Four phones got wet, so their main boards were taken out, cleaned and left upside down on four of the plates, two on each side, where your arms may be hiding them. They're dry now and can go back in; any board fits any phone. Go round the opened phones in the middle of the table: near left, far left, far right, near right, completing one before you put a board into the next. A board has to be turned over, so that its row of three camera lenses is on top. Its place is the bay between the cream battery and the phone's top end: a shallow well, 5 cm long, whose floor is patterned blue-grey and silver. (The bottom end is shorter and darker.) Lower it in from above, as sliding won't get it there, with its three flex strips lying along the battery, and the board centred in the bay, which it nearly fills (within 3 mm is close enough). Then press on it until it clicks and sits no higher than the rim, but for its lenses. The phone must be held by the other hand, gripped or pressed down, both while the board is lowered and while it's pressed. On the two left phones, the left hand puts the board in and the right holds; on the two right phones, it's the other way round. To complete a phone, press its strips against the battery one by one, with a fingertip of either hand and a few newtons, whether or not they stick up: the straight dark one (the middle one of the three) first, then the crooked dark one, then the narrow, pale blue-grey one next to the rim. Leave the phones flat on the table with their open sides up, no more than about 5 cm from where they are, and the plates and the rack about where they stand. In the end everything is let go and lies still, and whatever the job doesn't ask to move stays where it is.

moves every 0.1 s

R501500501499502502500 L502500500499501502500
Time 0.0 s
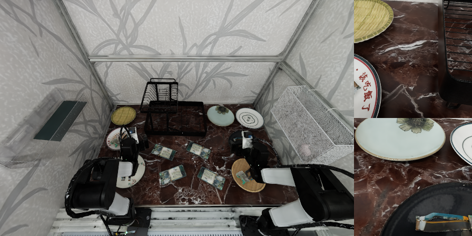C551 R593680351496539592600493507095 L440681359491539592599497511095

R502500503498503504500 L504501500498503504500
R504501506494508509500 L509502499494507509500
R507500511491512513500 L514501500492511514500
R510499515487518518500 L522498500488517520500
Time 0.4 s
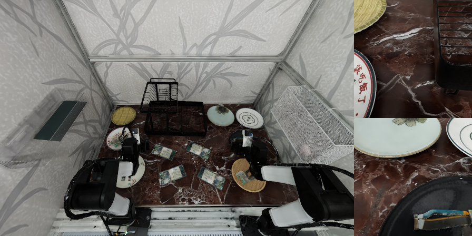C551 R594681354500544590600501500095 L442684358493545589600506505095

R511501515484522522500 L525496501487521524500
R511504511481526524500 L527498497484525527500
R511509506478528524500 L527504493482526528500
R512514502476530523500 L527508488480528527500
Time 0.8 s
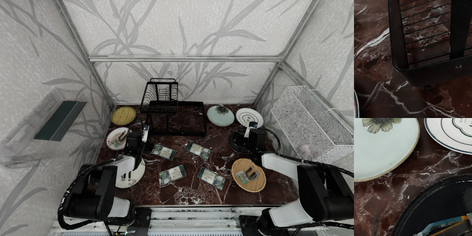C551 R598678361508557582595521476095 L451682359500557582594529480095

R513519498474532521500 L527508486479529526500
R513523493473534518500 L526506484479530525500
R513522490473535516500 L526505483480531524500
R513520488474536513500 L525506480479532523500
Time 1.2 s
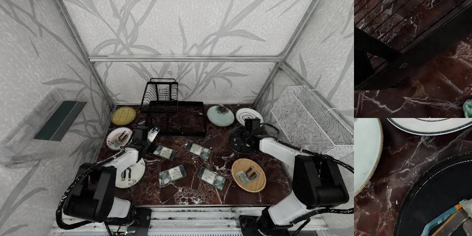C551 R601681364518575564577529444095 L459683357506571570575543449095

R514519486474537511500 L524510477478532523500
R514518484475538508500 L523512475476533522500
R514517482475539505500 L522514473476534521500
R514515479476540501500 L520512472476534519500
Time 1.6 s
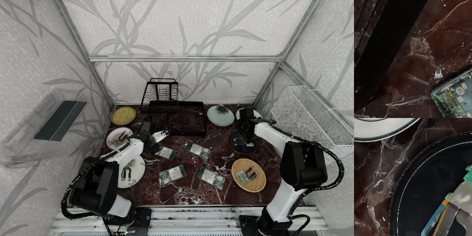C551 R605684366528587540549522416095 L468684353509585552545543422095

R515514477477540498500 L520511470476534518500
R514512475479537495500 L520509469475535517500
R514509473480533494500 L519508469475535516500
R511506473484525493500 L517507468475536515500
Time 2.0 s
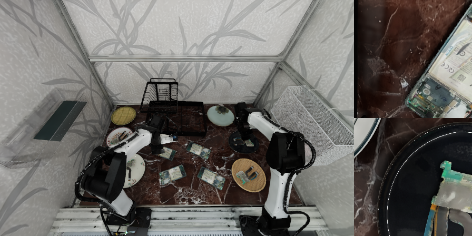C551 R608687367537591516518510402095 L475686349507595532510531405095

R509503474486518493500 L516507466474536514500
R507501477489511494500 L513506467475533512500
R505500482491506495500 L511505469477529510500
R504500486493503496500 L506504472481522507500
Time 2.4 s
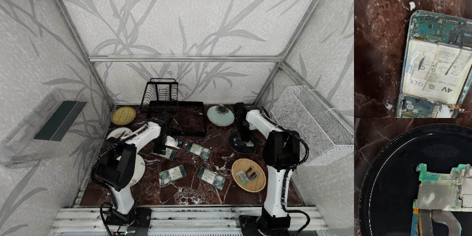C551 R609687363540591507507504400095 L481687345503599513477513404095

R503501488494502496500 L503502475484516505500
R503500490494501496500 L500501480488510503500
R502501492495501496500 L499500485491506502500
R501501494496500497500 L499500487493503501500
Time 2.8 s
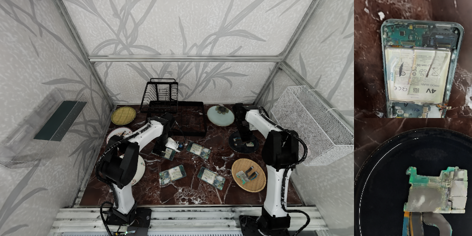C551 R610687361543590502506500400095 L481687342500600506468506405095

R500500496 L500500489494502500500
R500500498 L501500490494502500500
L501500492495502500500
L501501494496501500500
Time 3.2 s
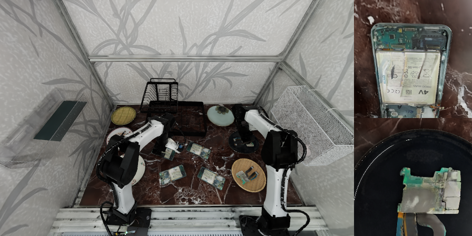C551 R610687360544590501506498400095 L481687340500600502466502406095

L500501496
L500501498
hold
hold
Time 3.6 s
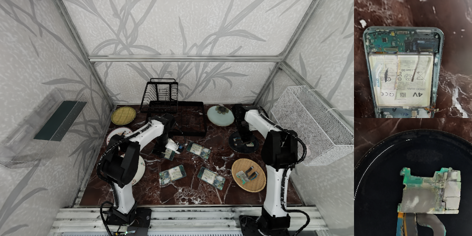C551 R610687360544590501506498400095 L481687339500600500466500406095

hold
R506507496501502501500 L503511503501501500500
R512514490501503501500 L507521505501503500500
R515520488501503501500 L507528505501503500500
R515517490502503501500 L506530504501503500500
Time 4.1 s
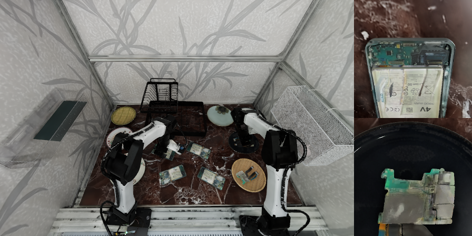C551 R611694357544590497505494400095 L483692340500600500464500407095

R515508499505503501500 L502527502
R513504504506501501500 L501523502
R510504503504500501500 L500520501
R508506499 L499518500
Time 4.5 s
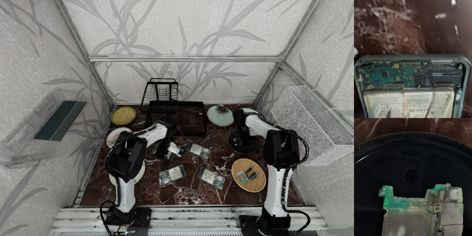C551 R614696358545589500503498400095 L484699340500600500463500407095

R507506496501500502485 L499513499500500500490
R505505495500500502485 L499509499500500501490
R505504491498500502492 L498506499500500501494
R504504491498500503500 L499505499
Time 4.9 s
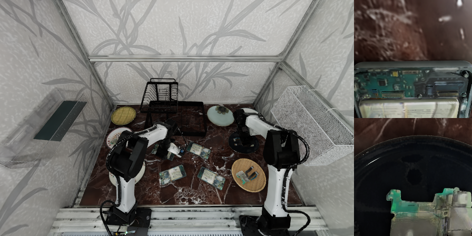C551 R614697359546589502503500400081 L484700340500600500463500407086

R504504491498500503500 L498505499
R504504491498500503500 L498505499
R503504492498500503500 L498505499
R501504494498500503500 L498505498
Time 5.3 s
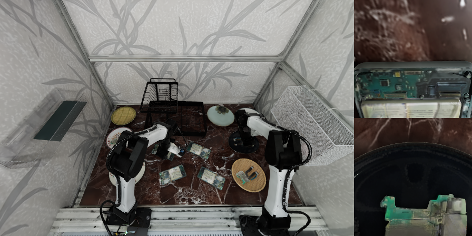C551 R616697358545589502503500400081 L484700340500600500463501407085

R499504495498500502472 L498504498500500501477
R498504496498500502472 L498504498500500501477
R498503496498500502485 L497504497499500501487
R497503496498500502494 L497504497499500501493
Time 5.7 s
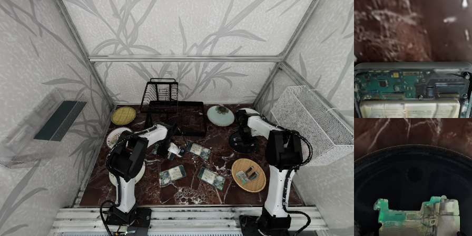C551 R616697358545589502503500400060 L484700341500600501463501407069

R497503496498500502494 L497504497499500501493
R497503496498500502494 L497504497499500501493
R497503496498500502504 L497504497
R497503496 L497504497
R498496497 L498498498
R498488497 L498491498500500500490
R498489497 L498491496500494500490
R498489498 L498491494500487500504
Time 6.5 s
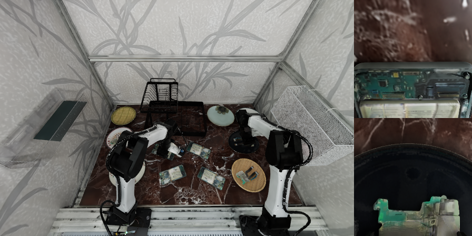C551 R616697357543590500502498400060 L484700340500600501464501407069

R498479501 L498492491500482500500
R498468502 L498492490500477500490
R499458504 L498492490500477500490
R501450509505500497500 L499492491500479500504
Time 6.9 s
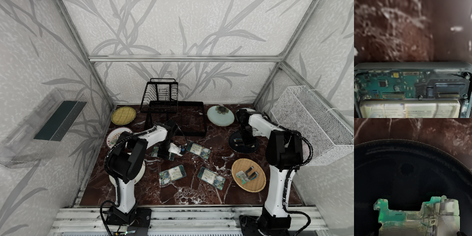C551 R615694354541591495502493400060 L484700339500600501478501402069

R503456511506500496500 L499493493500484500500
R503464510507500496500 L498495495500487500490
R503470509507500496500 L498494496500491500490
R503472511508500496500 L498494497500493500490
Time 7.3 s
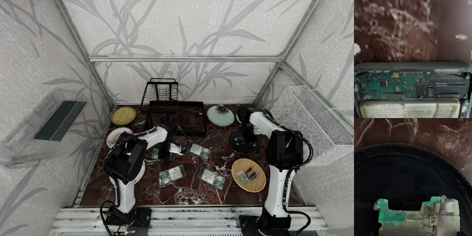C551 R615690354540591493502491400060 L484700338500600501489501401069

R503472512509500496500 L498494497500495500504
R503472513509500496500 L498494497500496500500
R503475513509500496500 L498494497500496500516
R503481510507499496500 L498495498500497500516
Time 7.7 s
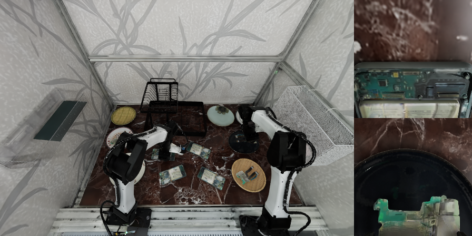C551 R615684356541591498502497400060 L484700337500600501492501400079

R503492505503500497500 L498495499500499500511
R502501502 L499495501
R501504502 L500495501
R500505502 L500495501
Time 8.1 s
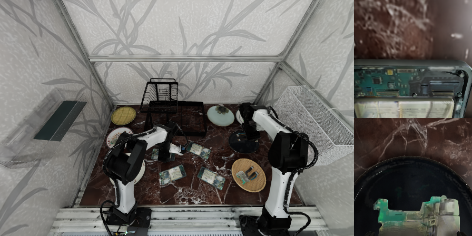C551 R616682357543590500502499400060 L483700336499600500493500400084

R500505501 L501486502
R500505501 L502479503
R500505501 L503474504
R500505501 L503478506
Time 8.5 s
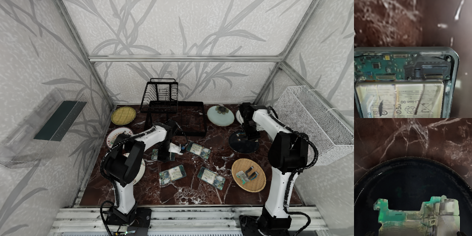C551 R616682357543590501502500400060 L483696335499600499493499400084

R500505500 L503481506
R500505500 L502485505
R499504500 L503485505
R499504500 L504484507
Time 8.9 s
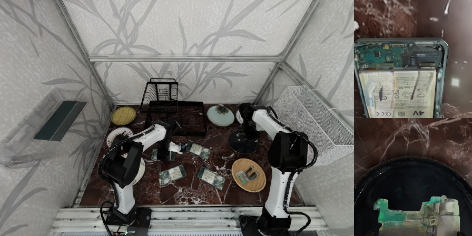C551 R616683357543590500502499400060 L483693335498600498493498400084

R500502499 L504483508503500498500
L504484508503500498500
L504484507503501499500
L505487507503501499500
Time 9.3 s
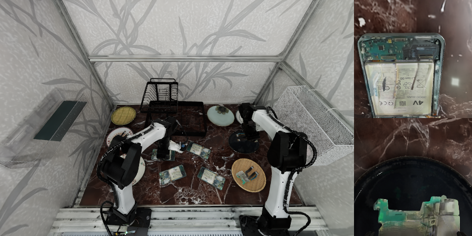C551 R616683357543590500502499400060 L483690335498600498493498400084

L504490508503501498500
L503493508503500498500
L504493508503500498500
L505493508503501498500
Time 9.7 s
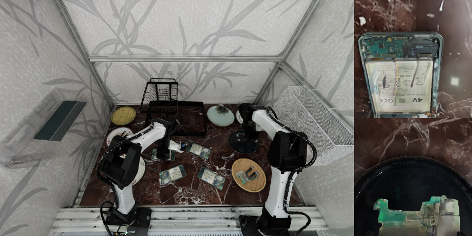C551 R616683357543590500502499400060 L483689335498600498493498400084

L505494508503501498500
L504495507503501498500
L503497504
L502498503
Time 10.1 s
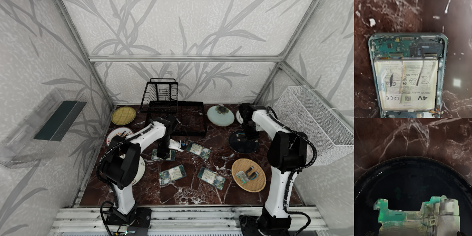C551 R616683357543590500502499400060 L483688336499600500493500400084

L502499503
L502500503
L502500502
hold
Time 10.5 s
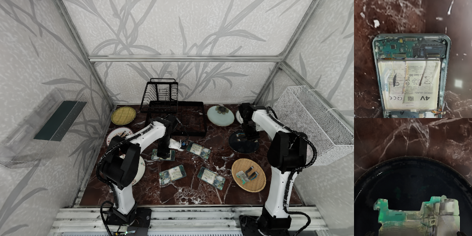C551 R616683357543590500502499400060 L484687337500600501493501400084

hold
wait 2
R495498498501499502500 L502499499501499498510
R491495496503499503500 L503497498502499496510
R477487490508497508500 L507492495506499489506
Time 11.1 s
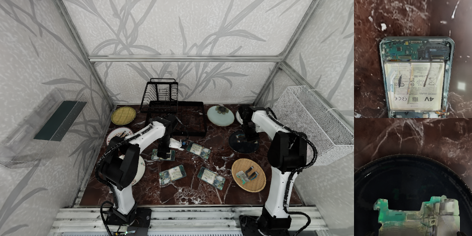C551 R616685355542591498502497400060 L485686337503600504493504400094

R463476487515495513500 L509489491508499484500
R445464484523491519500 L514485488511499476500
R432458485528489524500 L519481491514499471500
R427460485530487527500 L523479492517501467500
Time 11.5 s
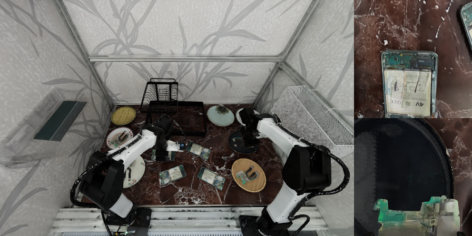C551 R601676344527595517510514402060 L487680332524596516495517402094

R425464487530485529500 L527477494518503465500
R427467488529484529500 L529475495519505464500
R427467488528482529500 L530473496519507464500
R427465489528480530500 L530470495520510465500
